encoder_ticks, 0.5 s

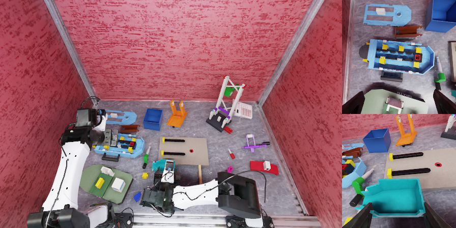R joints 82 114 68 -26 65 78, 204 57 95, 92 0 -40, -5 -99 -11, 70. L joints 8 69 69 -58 4 6, 298 334 229, 53 0 -85, 1 -100 0, 97. Camera -122 37 898, 65 1 -76, 2 -100 1
2981,3350,2822,1750,2783,2936,70,2135,2837,2827,1394,2093,2121,97

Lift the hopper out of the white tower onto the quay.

2987,3382,2808,1745,2778,2937,29,2135,2837,2827,1394,2093,2121,97
